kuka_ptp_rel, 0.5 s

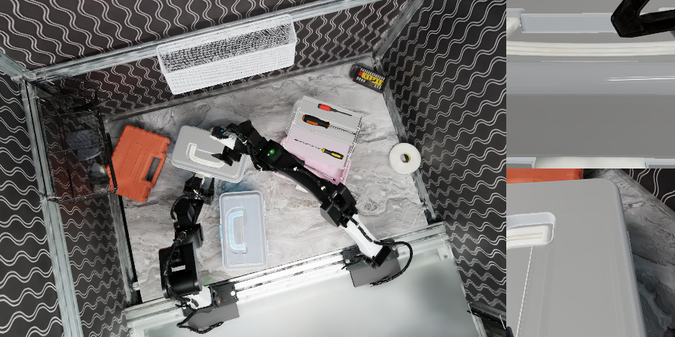R joints 35 144 128 -21 -20 -11, 519 126 129, 42 71 -57, 84 -54 -5, 92. L joints -3 112 33 56 27 10, 427 212 55, 81 -48 -34, -51 -86 0, 59. Camera 212 85 1246, 17 -4 -98, -26 -97 0

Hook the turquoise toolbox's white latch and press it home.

R: PTP_REL {A1 -0.46, A2 -2.50, A3 1.98, A4 -4.67, A5 -0.46, A6 -0.50}
R: GRIP(91.9)
L: PTP_REL {A1 0.90, A2 -9.18, A3 -0.53, A4 -14.56, A5 -0.52, A6 2.86}
L: GRIP(59.8)
